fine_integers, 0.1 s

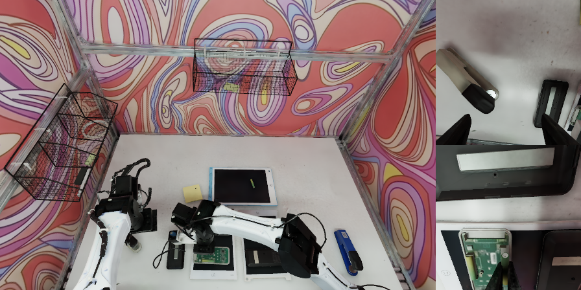R 205 126 35, 1 2 -100, 100 -6 1, 7. L 241 334 126, 24 3 -97, 12 -99 0, 75. Camera -87 114 894, 66 -4 -75, -3 -100 3
20465,12606,3532,-22870,-21441,-359,662,24138,33410,12623,-30963,-1891,-3734,7460

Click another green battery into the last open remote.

20270,12389,3157,-22817,-21507,-201,0,24135,33427,12597,-30953,-1892,-3731,7510
